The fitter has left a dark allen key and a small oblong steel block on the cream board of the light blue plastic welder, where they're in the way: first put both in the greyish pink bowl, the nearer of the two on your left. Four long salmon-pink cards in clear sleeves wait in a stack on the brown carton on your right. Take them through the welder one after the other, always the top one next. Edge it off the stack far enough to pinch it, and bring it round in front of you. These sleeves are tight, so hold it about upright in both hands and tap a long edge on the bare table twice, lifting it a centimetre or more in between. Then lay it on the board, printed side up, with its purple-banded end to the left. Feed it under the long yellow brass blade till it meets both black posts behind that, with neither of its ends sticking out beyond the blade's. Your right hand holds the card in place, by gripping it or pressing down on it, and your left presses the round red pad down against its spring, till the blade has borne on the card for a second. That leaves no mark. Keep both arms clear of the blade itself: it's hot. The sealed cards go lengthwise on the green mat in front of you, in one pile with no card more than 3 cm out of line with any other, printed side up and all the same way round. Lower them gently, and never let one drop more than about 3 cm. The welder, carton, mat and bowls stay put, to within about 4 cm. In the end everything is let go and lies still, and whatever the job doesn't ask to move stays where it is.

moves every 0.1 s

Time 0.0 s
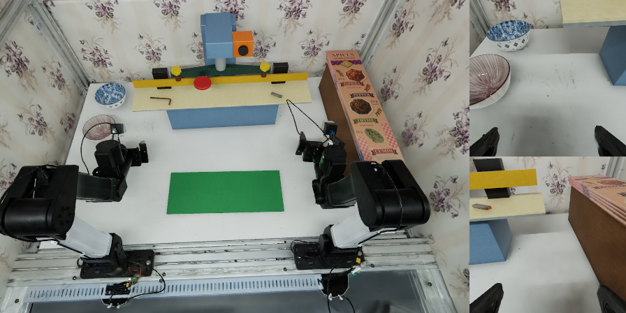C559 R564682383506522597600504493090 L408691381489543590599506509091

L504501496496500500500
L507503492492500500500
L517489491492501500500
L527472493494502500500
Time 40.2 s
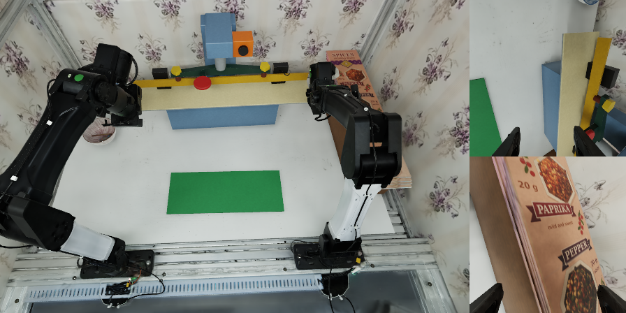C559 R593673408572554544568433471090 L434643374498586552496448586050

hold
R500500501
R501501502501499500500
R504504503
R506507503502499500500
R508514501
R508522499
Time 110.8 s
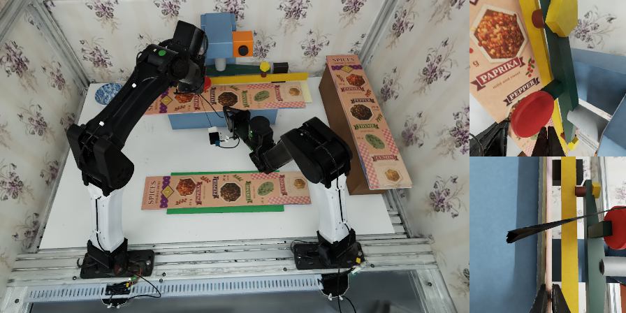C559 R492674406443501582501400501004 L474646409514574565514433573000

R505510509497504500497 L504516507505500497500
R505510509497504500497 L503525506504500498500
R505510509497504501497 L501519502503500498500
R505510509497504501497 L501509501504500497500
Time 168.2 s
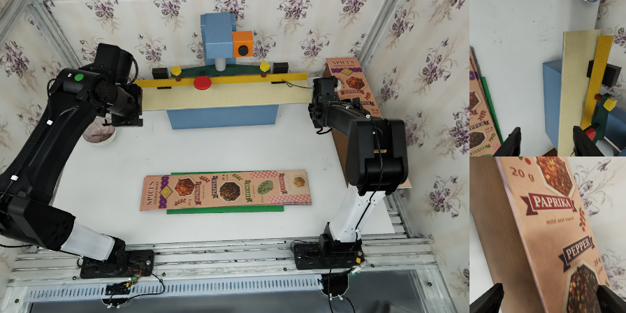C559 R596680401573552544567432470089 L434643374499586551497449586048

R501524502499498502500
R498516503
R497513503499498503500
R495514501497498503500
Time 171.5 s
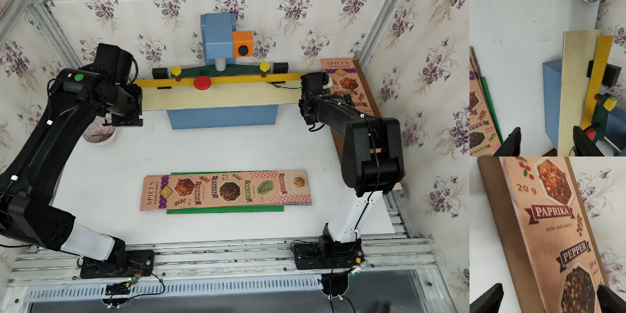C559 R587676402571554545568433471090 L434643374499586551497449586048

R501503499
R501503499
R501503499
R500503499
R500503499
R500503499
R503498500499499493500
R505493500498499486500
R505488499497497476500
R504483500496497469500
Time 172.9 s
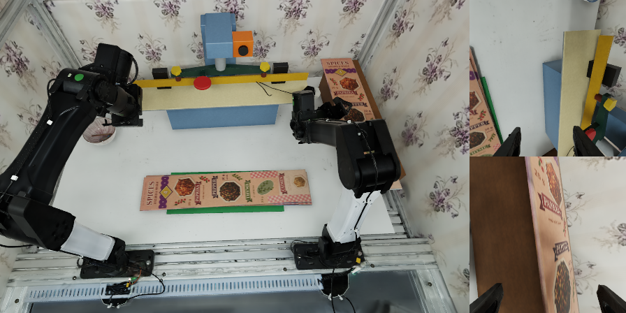C559 R588675398584525549535407487090 L434643374499586551497449586048

R503482496498499474485
R502486495498499476485
R501491495498499479479
R501493494498499482486
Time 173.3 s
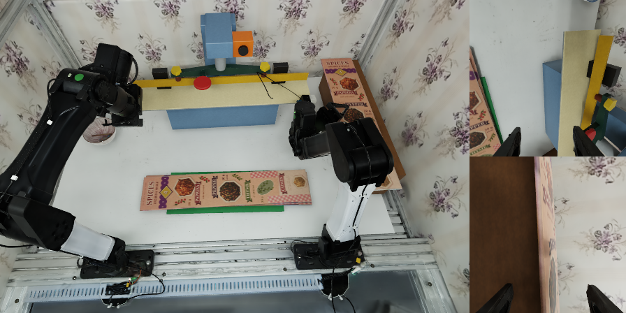C559 R589675396585510551515401494070 L434643374499586551497449586048

R501497495498500486479
R501502495497500490486
R500502497498500494476
R500501498499500497482
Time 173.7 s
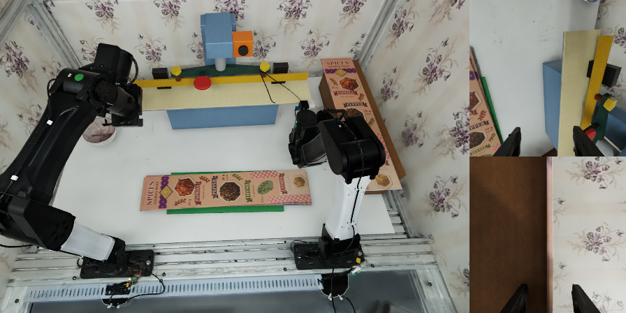C559 R590676394585502552504400498042 L434643374499586551497449586048

R500500499501500498490
hold
R500502499
R499504499
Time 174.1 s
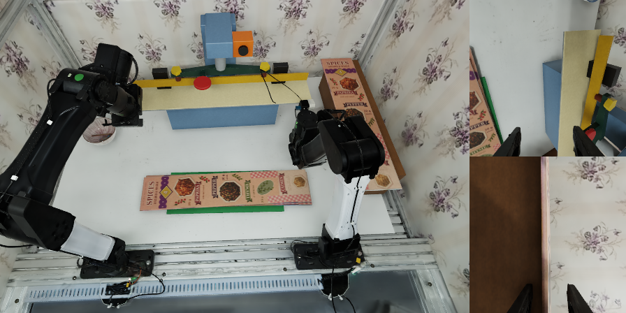C559 R590675394585501552503400497032 L434643374499586551497449586048

R500504500499501499468
R500502500500501500468
R500500500500501500488
hold
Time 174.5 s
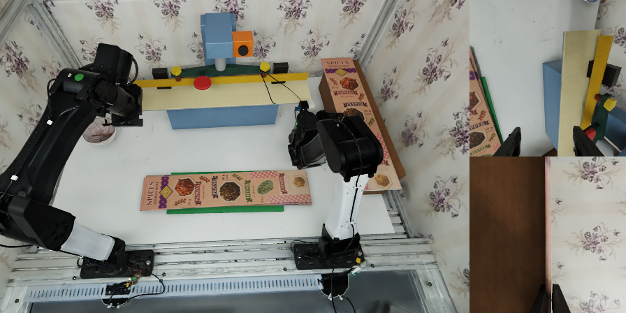C559 R590675394585500552502400498004 L434643374499586551497449586048

hold
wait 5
R500499498499500500497
R500496497497500500497
R498487494496500500497
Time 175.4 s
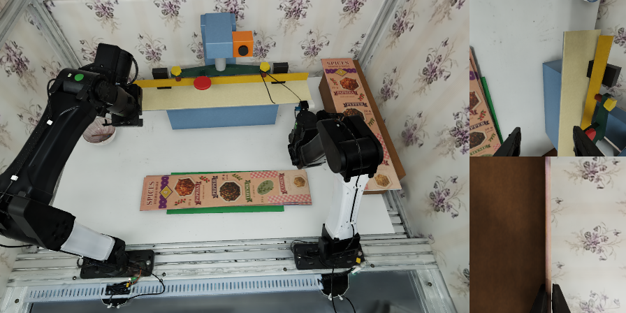C559 R590675394586500552502400498004 L434643374499586551497449586048

R497479490494501500497
R496465487494500499497
R496455484494500499497
R494447481495498500497
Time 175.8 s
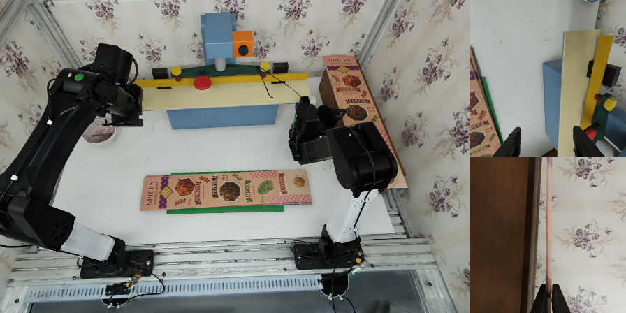C559 R588665391586503550502400503004 L434643374499586551497449586048

R492446478494497501497
R485449470494492503497
R480453464493488504497
R474463455493484506497
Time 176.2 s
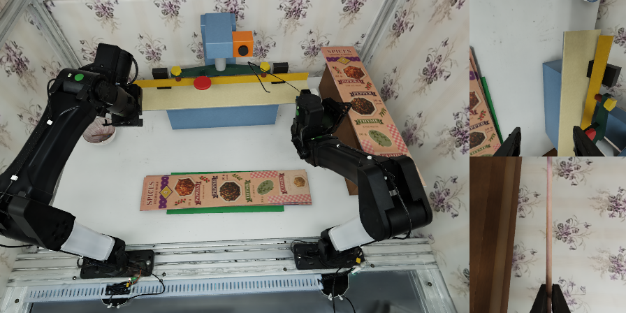C559 R583648381582507556506400504004 L434643374499586551497449586048

R471473451492480507497
R469486447491477508497
R469494444490476509497
R471501443491476509497
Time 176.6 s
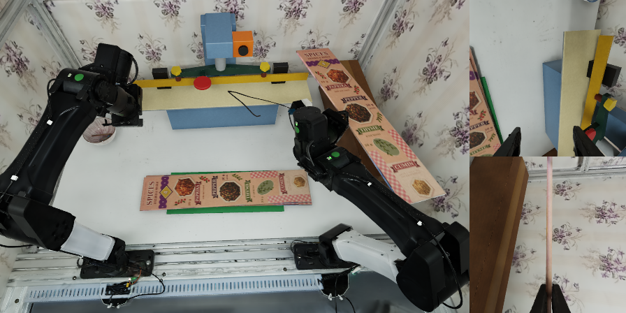C559 R572639364566515574513401508004 L434643374499586551497449586048

R472504443491476510497
R470505447491476511497
R469505450490476513497
R455509455485471516497
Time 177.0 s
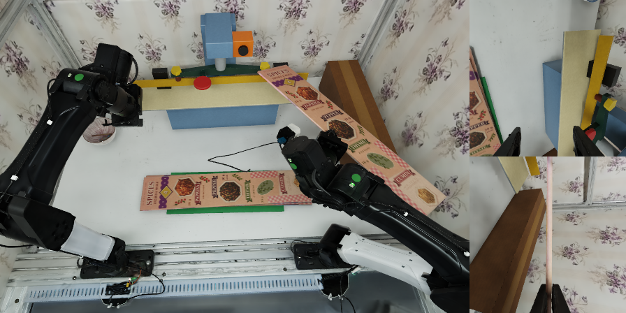C559 R561638350543524587520403516004 L434643374499586551497449586048

R444513457481466518497
R431516466476462519497
R422518474473459518497
R421518487472460517497
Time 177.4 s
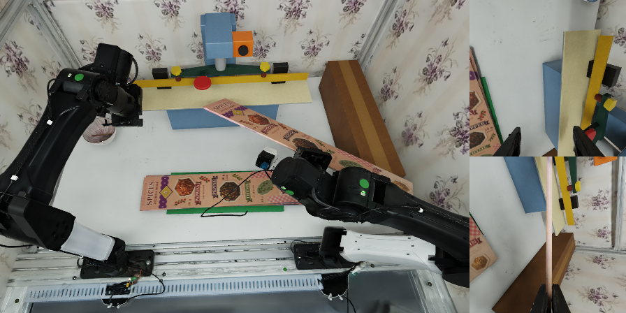C559 R538642339498548588524415547004 L434643374499586551497449586048

R417515495472457518497
R419514505472459518497
R419512510473460519497
R420515518473462519497
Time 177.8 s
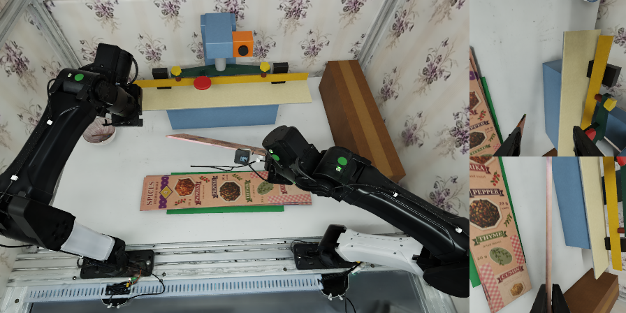C559 R521651342474570566518436575004 L434643374499586551497449586048

R423517524472464520497
R434522534473471518497 L503508497495499500500
R443522540475476516497 L505517494490499499500
R455523542478482513497 L510531494482499499500
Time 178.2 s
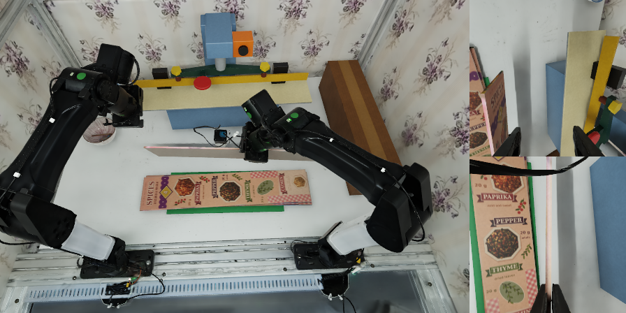C559 R503667357459586529507471596004 L434646373499588547496453588048

R466524543480486511497 L514542494476499498500
R475520537483489509497 L518547495474500498500
R480517532485491508497 L520548495473500498500
R484508521490492508497 L517536496479500499500
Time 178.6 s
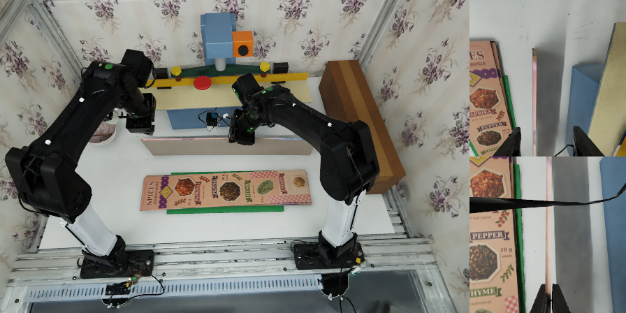C559 R496678373456589512505489599004 L439660375499597524496476597048

R487502515494493507497 L514525498485500499500
R491494504497493507497 L508512496492500500500
R493491500498493506497 L505504493495500500500
R495491496498493506497 L504501493496500500500
